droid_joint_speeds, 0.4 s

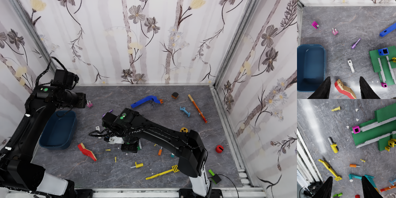R joints 62 111 108 -86 6 -22, 188 9 180, 9 -6 -99, 99 -11 9, 45. L joints -8 86 95 -67 -4 -8, 363 271 285, 52 1 -85, 1 -100 0, 45. Camera -128 -65 903, 64 0 -77, 0 -100 0

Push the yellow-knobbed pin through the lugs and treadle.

[0.24, 0.29, 0.10, 0.00, 0.02, -0.14, 0.50, 0.00, 0.00, 0.00, 0.00, 0.00, 0.00, 0.50]
